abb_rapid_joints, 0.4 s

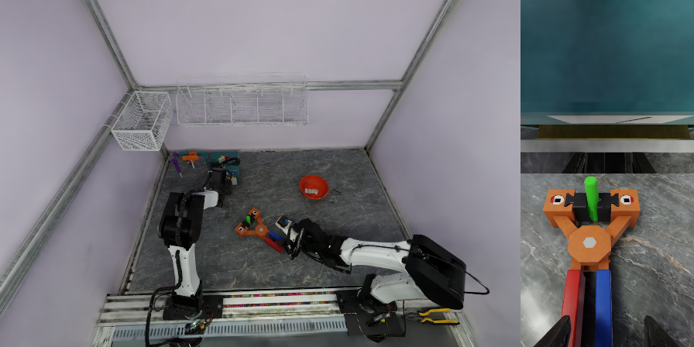R joints 52 80 29 10 0 1, 223 -25 59, 48 59 -65, 78 -63 0, 57. L joints -10 116 64 9 -8 -8, 507 236 30, 73 1 -68, 1 -100 0, 36. Camera -106 77 873, 63 -2 -78, -3 -100 0
T_ROB_R: MoveAbsJ [51.8,79.5,28.7,9.8,0.4,0.5], vmax, fine, tool0;
T_ROB_R: g_MoveTo 56.5;
T_ROB_L: MoveAbsJ [-10.2,115.9,64.4,8.8,-8.1,-7.7], vmax, fine, tool0;
T_ROB_L: g_MoveTo 35.6;

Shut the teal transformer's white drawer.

T_ROB_R: g_MoveTo 57.6;
T_ROB_L: MoveAbsJ [-10.2,115.4,66.7,8.0,-7.9,-7.8], vmax, fine, tool0;
T_ROB_L: g_MoveTo 36.1;
